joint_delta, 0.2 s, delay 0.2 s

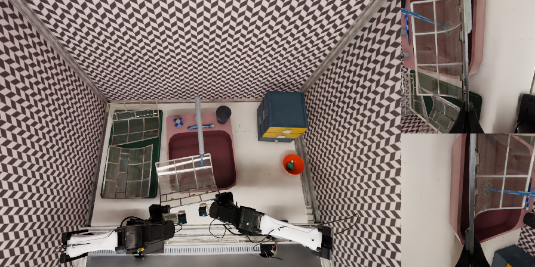R joints 74 70 61 -54 22 -34, 142 -48 188, 47 30 -83, 85 12 52, 0. L joints -82 43 55 -78 -28 13, 101 172 208, 50 -29 -81, -86 -10 -50, 1. Camera 89 27 1150, 35 0 -94, -1 -100 0

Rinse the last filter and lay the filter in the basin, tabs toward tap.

R484472474494489489499 L515518491545508519499
